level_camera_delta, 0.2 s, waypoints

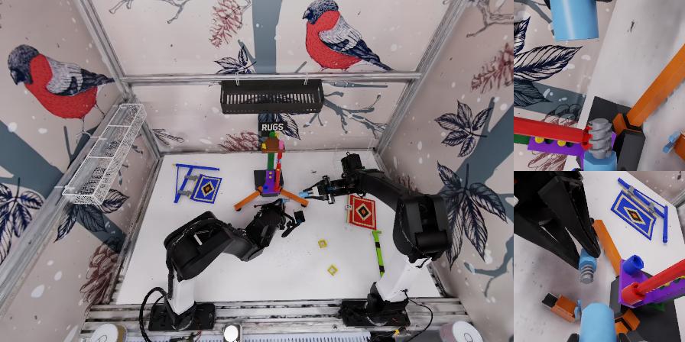R 182 714 494, -90 43 8, -17 -50 85, 20. L 84 756 480, 40 24 89, 31 88 -37, 16. Camera 876, -1 76 65, 100 1 0

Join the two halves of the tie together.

R491498498498499503480 L512482505507501492484
